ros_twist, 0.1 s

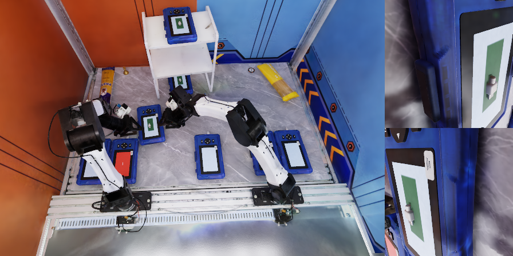R 339 160 43, -6 70 -71, 6 -71 -70, 40. L 320 285 36, 9 -68 -73, 5 -73 68, 41. Camera -179 48 912, 50 -2 -87, -4 -100 0

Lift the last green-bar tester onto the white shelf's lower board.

right_twist: {linear: {x: -0.013, y: 0.025, z: 0.002}, angular: {x: 0.05, y: -0.01, z: 0.03}}
right_gripper: {position: 0.041}
left_twist: {linear: {x: -0.002, y: -0.024, z: -0.002}, angular: {x: -0.04, y: -0.01, z: -0.01}}
left_gripper: {position: 0.041}
